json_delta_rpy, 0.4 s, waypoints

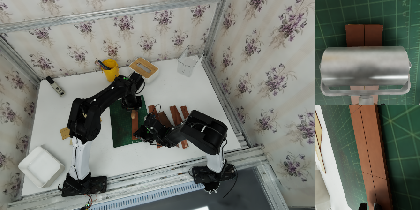R 230 63 20, 26 76 -59, -17 -57 -80, 6. L 364 66 54, 0 -2 -100, 2 -100 2, 22. Camera -96 -36 877, 50 -3 -86, -9 -100 -1

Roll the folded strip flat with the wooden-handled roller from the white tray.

{"right": {"position": {"x": -4.4, "y": -12.2, "z": -15.6}, "rotation": {"roll": -3.3, "pitch": 2.1, "yaw": -1.1}, "grip": 0.07}, "left": {"position": {"x": 19.6, "y": 3.7, "z": -3.6}, "rotation": {"roll": 1.0, "pitch": 2.8, "yaw": -0.8}, "grip": 0.00}}
